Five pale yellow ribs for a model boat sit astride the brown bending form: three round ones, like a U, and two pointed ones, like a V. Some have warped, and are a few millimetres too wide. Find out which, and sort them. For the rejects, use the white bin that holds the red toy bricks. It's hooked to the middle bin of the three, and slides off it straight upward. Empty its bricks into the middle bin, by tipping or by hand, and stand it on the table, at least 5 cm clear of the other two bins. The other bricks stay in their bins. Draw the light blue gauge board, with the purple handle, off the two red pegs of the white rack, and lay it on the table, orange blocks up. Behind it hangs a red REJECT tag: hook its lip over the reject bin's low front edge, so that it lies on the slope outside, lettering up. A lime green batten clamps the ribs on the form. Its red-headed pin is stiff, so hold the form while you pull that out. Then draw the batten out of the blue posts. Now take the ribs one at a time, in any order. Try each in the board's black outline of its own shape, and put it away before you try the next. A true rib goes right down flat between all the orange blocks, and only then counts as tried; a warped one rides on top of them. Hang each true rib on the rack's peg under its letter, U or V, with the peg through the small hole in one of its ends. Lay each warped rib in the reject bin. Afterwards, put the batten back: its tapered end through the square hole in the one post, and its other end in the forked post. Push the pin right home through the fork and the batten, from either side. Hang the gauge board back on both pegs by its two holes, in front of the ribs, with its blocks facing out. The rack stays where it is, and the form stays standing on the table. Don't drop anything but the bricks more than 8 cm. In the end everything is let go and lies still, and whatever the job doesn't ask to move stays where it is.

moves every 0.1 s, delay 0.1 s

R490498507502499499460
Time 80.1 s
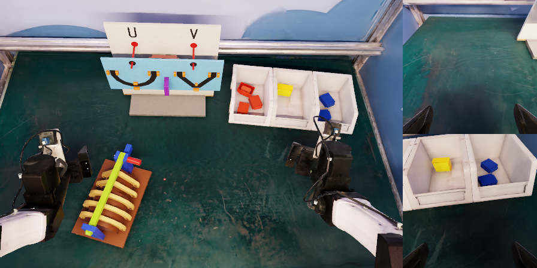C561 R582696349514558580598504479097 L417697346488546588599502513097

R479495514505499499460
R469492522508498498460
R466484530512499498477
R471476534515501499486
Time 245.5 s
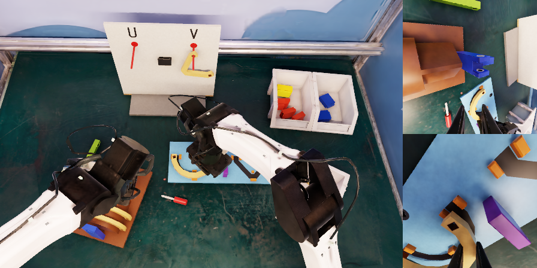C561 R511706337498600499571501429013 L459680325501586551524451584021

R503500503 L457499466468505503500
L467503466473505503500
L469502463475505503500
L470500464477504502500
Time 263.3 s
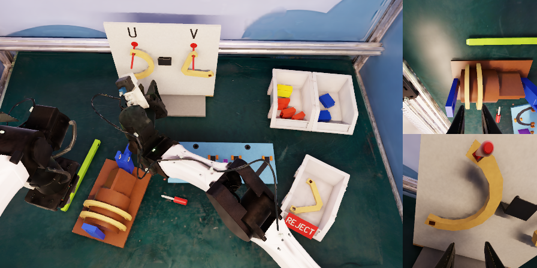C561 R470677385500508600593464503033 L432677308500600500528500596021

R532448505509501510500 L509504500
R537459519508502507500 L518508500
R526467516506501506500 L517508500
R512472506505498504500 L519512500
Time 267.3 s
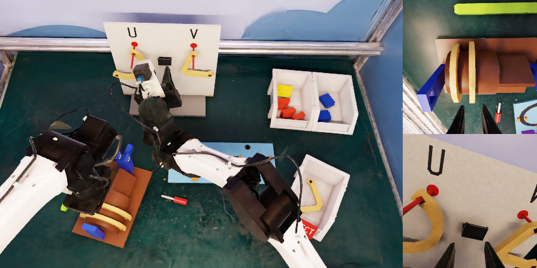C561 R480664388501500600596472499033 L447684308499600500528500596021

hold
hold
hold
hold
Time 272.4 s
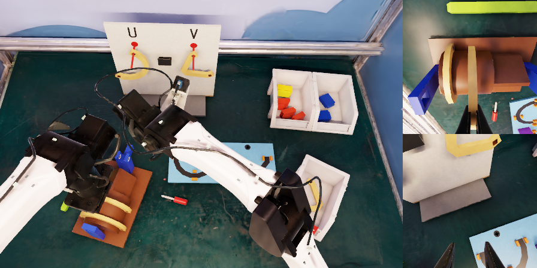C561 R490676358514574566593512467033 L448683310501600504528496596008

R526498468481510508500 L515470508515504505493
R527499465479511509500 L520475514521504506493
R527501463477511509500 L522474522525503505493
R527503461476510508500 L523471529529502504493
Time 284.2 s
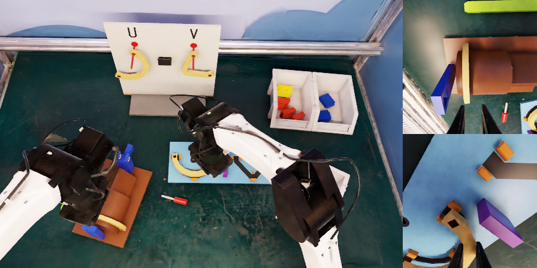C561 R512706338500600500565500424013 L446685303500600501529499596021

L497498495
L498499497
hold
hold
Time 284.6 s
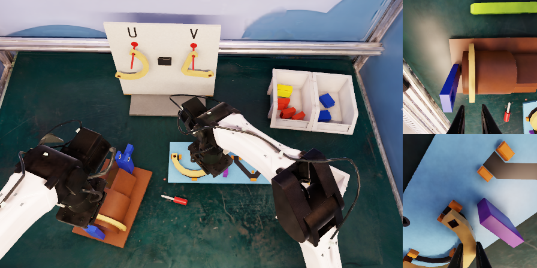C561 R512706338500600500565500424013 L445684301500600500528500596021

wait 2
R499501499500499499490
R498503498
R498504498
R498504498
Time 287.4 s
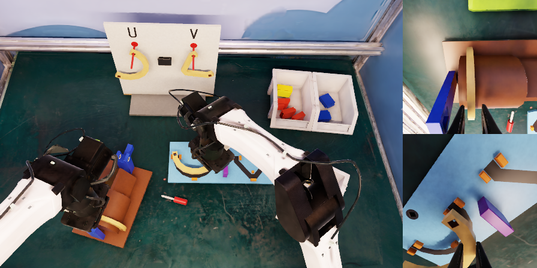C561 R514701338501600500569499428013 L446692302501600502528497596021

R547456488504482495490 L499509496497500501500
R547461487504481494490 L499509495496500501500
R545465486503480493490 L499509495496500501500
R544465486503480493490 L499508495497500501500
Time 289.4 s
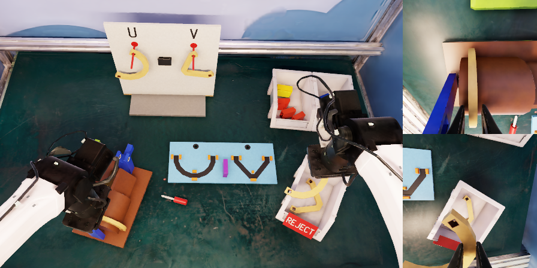C561 R580672323518596520598480507013 L445694301500600500528500596021

R519509502508483497490
R509511506508488499490
R500514510508491500490
R497522508507495501490
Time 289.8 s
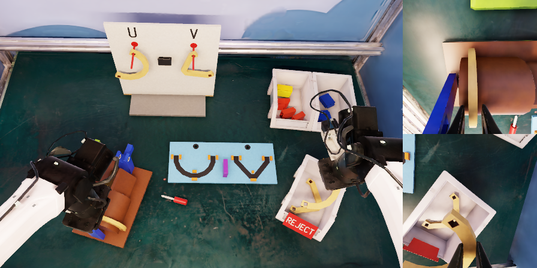C561 R586679322520596522596476518013 L445694301500600500528500596021

R498524507507497501490
R498512509508498501490
R498510510508499502490
R498509510508499502490
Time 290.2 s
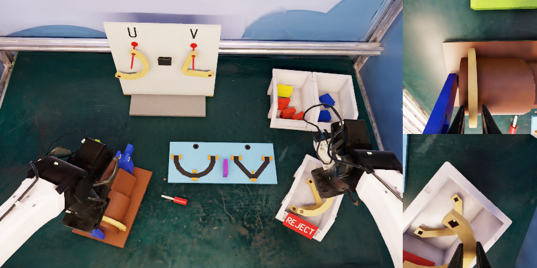C561 R586688321519595523595476521013 L445694301500600500528500596021

R498513507506500502490
R498509506505500502490
R498507507505500502490
R498506507505500502490
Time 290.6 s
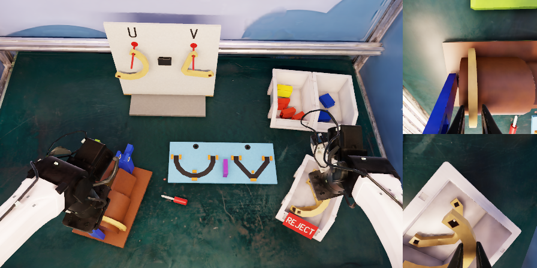C561 R586693322519595525595475521013 L445694301500600500528500596021

R498507505504500502490
R498507504504500502490
R498506505504500502490
R498506504504500502490
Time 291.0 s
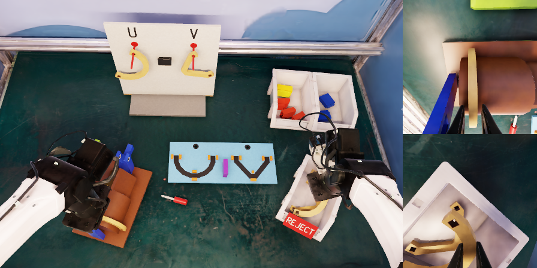C561 R586697323519595526595475520013 L445694301500600500528500596021

R498505505504500502490
R498502504504500502490
R498499504503500502490
R498497504503500502490
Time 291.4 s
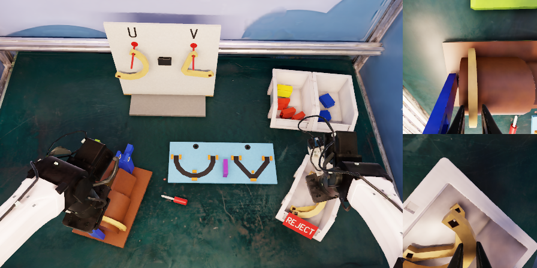C561 R586698323519595526595475520013 L445694301500600500528500596021

R498497503503500502490
R498497503503500502490
R498496503503500502490
R498497502503500502490
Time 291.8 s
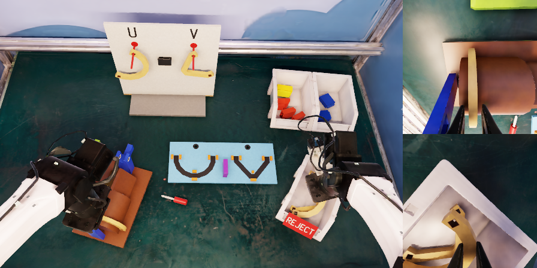C561 R586699323519595526595475520013 L445694301500600500528500596021

R499497502
R499497501
R500496501
R500497500
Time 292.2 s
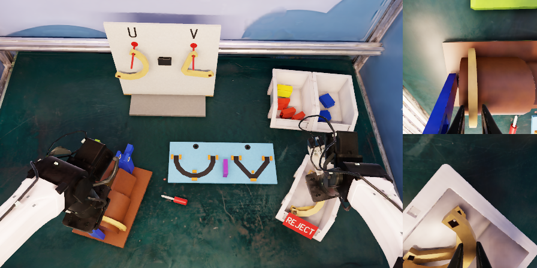C561 R585698324518594528595476520013 L445694301500600500528500596021

hold
hold
hold
hold
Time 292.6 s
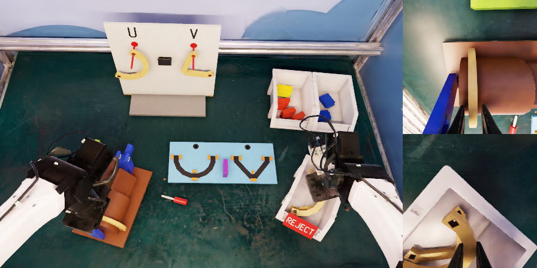C561 R585698324517594529595476520013 L445694301500600500528500596021

hold
R500500500500500500514 L500500500500500500479
R500500500500500500513 L500500500500500500480
R500500500500500500512 L500500500500500500493
L500500500500500500493
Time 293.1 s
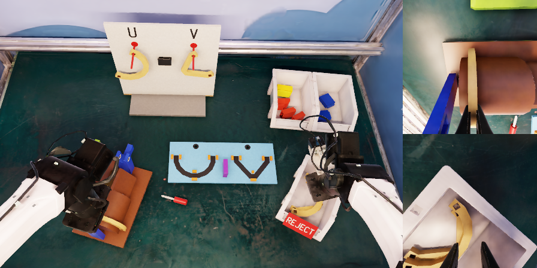C561 R586698324517594529595476520025 L445694301500600500528500596008

L499500500500500500493
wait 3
R500492500 L500486500
R500484500 L500472500
R494472500499501501500 L504451503503501500493
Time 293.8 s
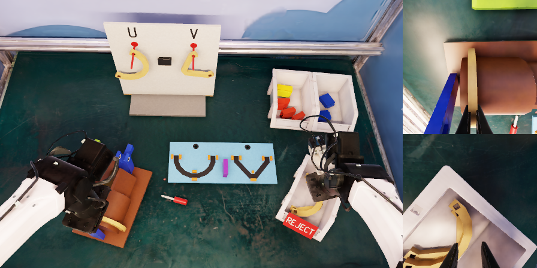C561 R585697323517594528595476520025 L445692301500600499528501596008

R489461501499503501500 L507437506506502500493
R478465501497508503500 L512446510512503502493
R469476496494512505500 L516461512516504505493
R464487492491516507500 L518475516520504506493
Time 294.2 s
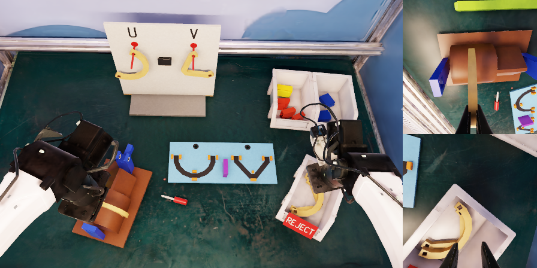C561 R581687326516594530596478517025 L450677305502600509531491594008

R465494490488519507500 L519476524524503506493
R466495490488521506500 L521472533528502504493
R466493491489521506500 L524467538531502503493
R465492491490521506500 L525465541532502502493
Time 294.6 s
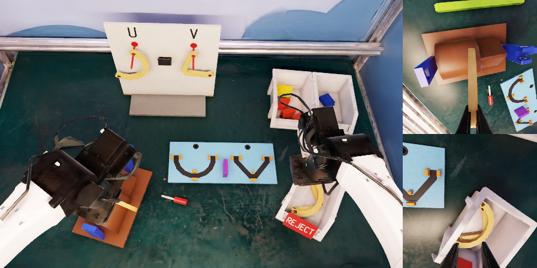C561 R569684325513597522599486505025 L456673307496597526540478589008

R465492492490521507500 L526464541533503501493
R464493492489521507500 L527465541534503501493
R464493491489521507500 L528465541534503500493
R464495491489521506500 L530473536535501499493
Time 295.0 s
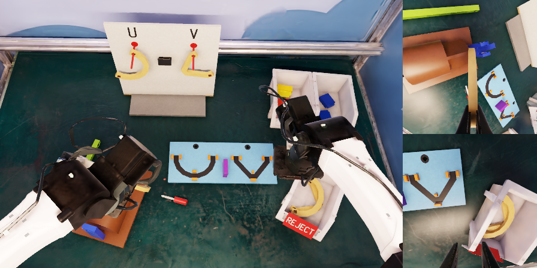C561 R558680326508599514599493489025 L464666315497587550546457578008

R463496490489520506500 L531483532534500498493
R464499491489520506500 L532499523533498495493
R464500491489520506500 L533505519533497491493
R475502491490515504500 L526499517527496490493
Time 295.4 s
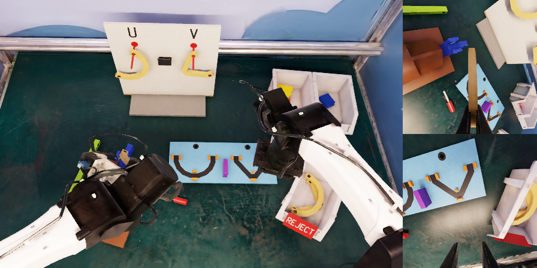C561 R545679325502600506595500470025 L474670319499570572551439561008

R476503492491514503500 L527497516526494486493
R475503492491514503500 L530499514527493484493
R475503494492512503500 L526506510524493486494
R473504494491512503500 L528511507523494486493
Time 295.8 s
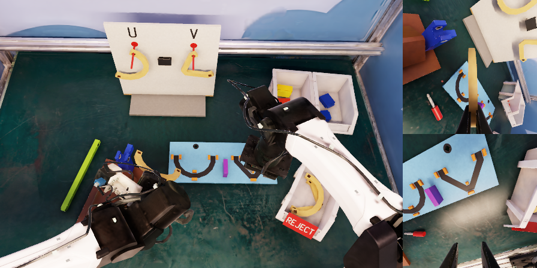C561 R539679325498600502591502460025 L481676320503557582546427550008

R472505494491513503500 L529507508525493483493
R475504495492512503500 L527503507524493483493
R473505493491513503500 L528505505524493482493
R472505494491514503500 L528504505526493480493
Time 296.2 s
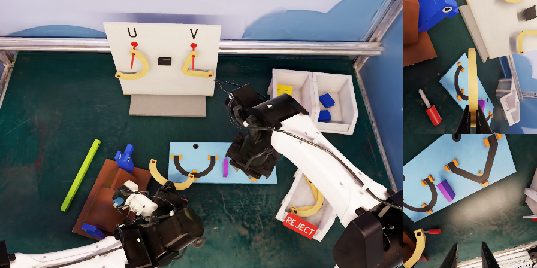C561 R531680325493600498586505450025 L488686319505544590541417538008

R474505495492512503500 L525501505523493481493
R470506494491513503500 L521501503522493482493
R467506494491515504500 L521494503522493481493
R461507495490516505500 L514490502517494485493
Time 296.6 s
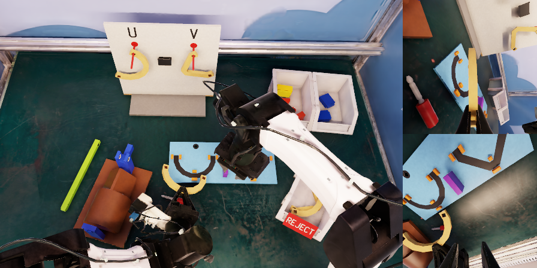C561 R522681325487599494578506438025 L497695319506525597530407522008

R460510494490516505500 L507485502512495488493
R470508496492513504500 L502477504509496490493
R478514496494510502500 L501480504507496492493
R485517496495507501500 L500485503505497495493
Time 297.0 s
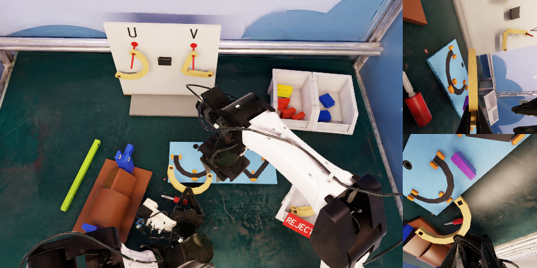C561 R513683324482598490570506429025 L499695319506518598524404516008

R487522495496504500500 L499488502504497496493
R489525492495503499500 L500491502503498497493
R491522492495502498500 L500494501502499498493
R492519494495501498500 L501497501
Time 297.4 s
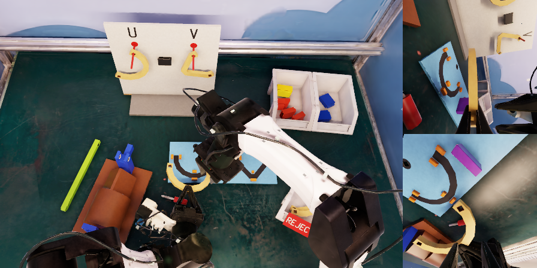C561 R510686324479597491567507426025 L498692319505515599521403513008

R494518494496500498500
R496519492495500498500
R496520491495500498500
R496519491495500498500
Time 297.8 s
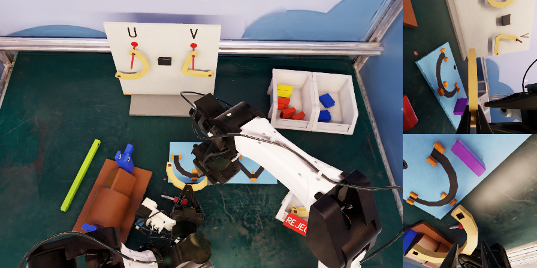C561 R509689324478597491566508425025 L498691319504514599520403512008

R496517492496500498500
R497515492496500497500
R497512492496499497500
R498511492496499497500
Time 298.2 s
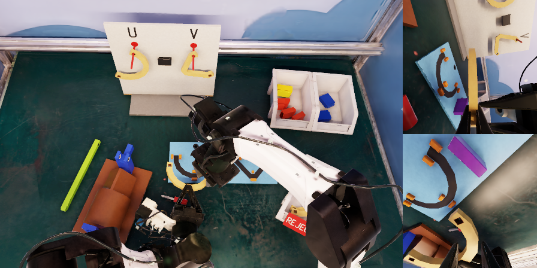C561 R509691324478597491566508425025 L498691319504514599520403512008

R499511492495499497500
R499511492495500497500
R500509493496500497500
R500505494497500498500
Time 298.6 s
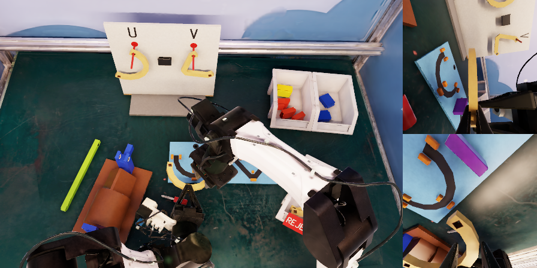C561 R508693323479597490566506425025 L498691320504513599520403512008

R501501497
R502500498
R502500498
hold
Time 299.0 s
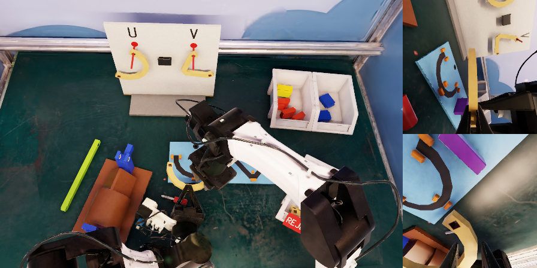C561 R508694322480597488566505425025 L498692319505514599520403513008

hold
hold
hold
hold
R500500501500500500474
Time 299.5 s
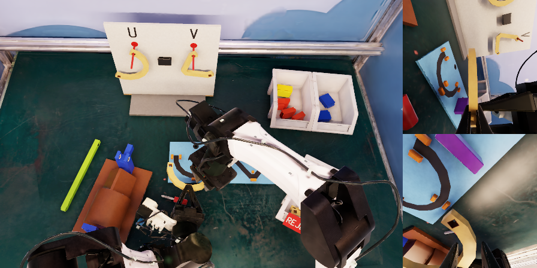C561 R508694322480597488566504425025 L499692319505514599520403513008

R500500501500500500474
R500500500500499500487
R500500500500499500487
R500500500500499500487
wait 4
L500499500500500500514
L500499500500500500514
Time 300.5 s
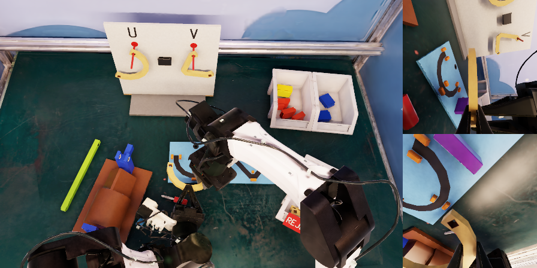C561 R508694322480597488566504425014 L499692319505514599521403513009

L500499500500499500512
R499498501
R498498502
R498498502
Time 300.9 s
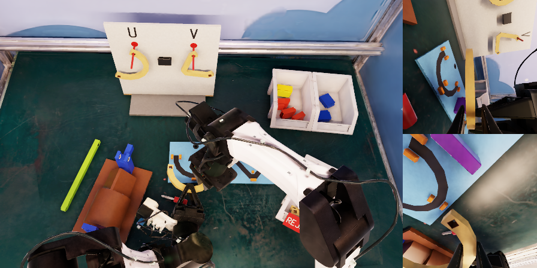C561 R508694322481597486567503426013 L499692320505514599520403513021

R498498503 L496495487500500502500
R498498503 L493490474500500503500
R500500511502501499490 L485477475498500508500
R502503518503500497490 L475466483497499512500
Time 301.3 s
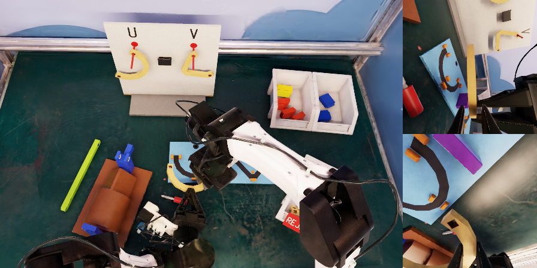C561 R508694322481597487567504426013 L500690313508515599523404513021

R504506522503500496490 L469464494496498515500
R510510526505499491490 L466470496495499521500
R515513529507498488490 L465477496493500525500
R516513529509497486490 L468480495493501526500
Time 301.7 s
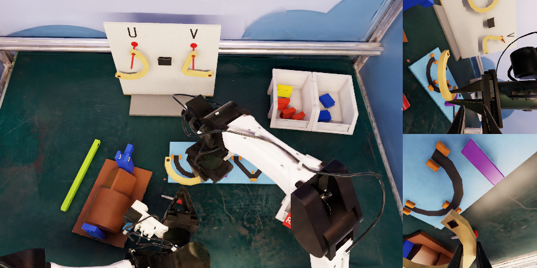C561 R507696329484598491567504426013 L492675312505518598531406516021

R516515525508497486490 L470476495492502527500
R516516523508497487490 L471473495491503527500
R514514520507498489490 L473476496492504526500
R512518514505498492490 L468480498490506527500
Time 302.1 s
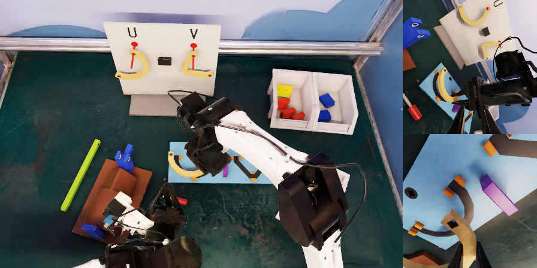C561 R509701335495600496570501428013 L485663310503525597547414521021

R508522512505499495490 L464485499488508530500
R507518509504500496490 L461492503486511530500
R507514506503500496490 L461497504485514529500
R507510505502500497490 L462507506483516528500
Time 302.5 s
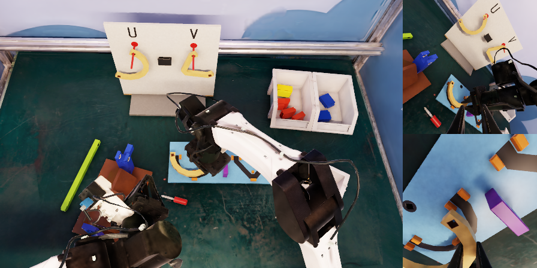C561 R509704337497600498570501429013 L475658312501534594563427526021

R508507503501500497490 L466512506482518527500
R508507502501500497490 L469514506482520525500
R508507502501500496490 L472513505482522524500
R508506501501500497490 L474510505482523522500
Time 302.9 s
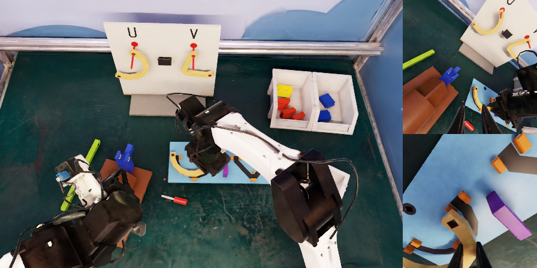C561 R510705337497600499570501429013 L460660316500550587580448530021

R505504502 L476508505482523521500
R503502501 L477507505483524520500
L477507505483524519500
L476508505483524519500
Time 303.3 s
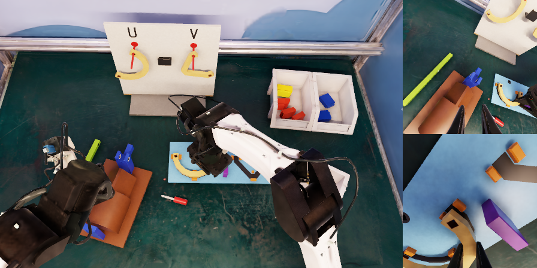C561 R512706338500600500570500429013 L448663319500565576592470526021

L476508506483524519500
L476507506483524519500
L476507507483524518500
L478515510484524516500
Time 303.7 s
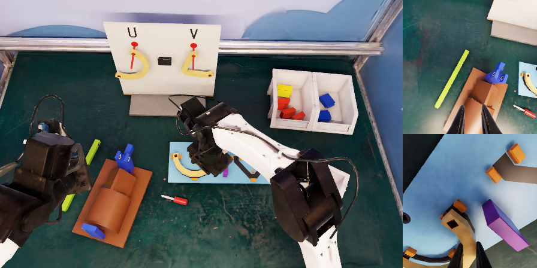C561 R512706338500600500570500429013 L437666322497578562598491516021

L480523513485524513500
L487522511489521509500
L494524514492519505500
L499525518495518502500
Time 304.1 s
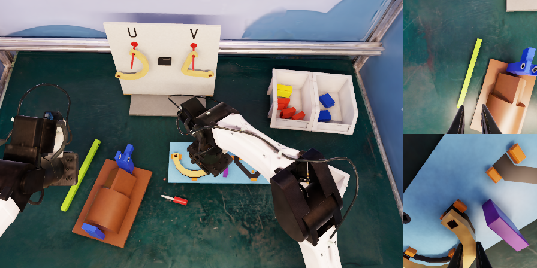C561 R512706338500600500570500429013 L428674325495588547600505500021

L500531522496516500500
L501524520498513499500
L502527519499512498500
L503529518499511497500
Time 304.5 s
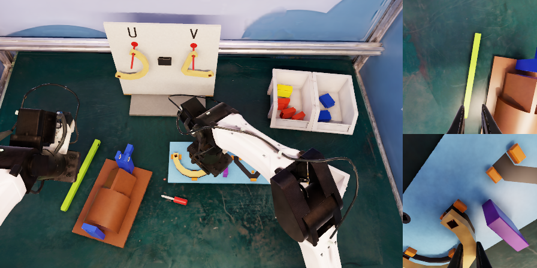C561 R512706338500600500570500429013 L427683330499592540599506488021

L502532517498510497500
L502530515498509497500
L503520512500508497500
L503515510501507497500
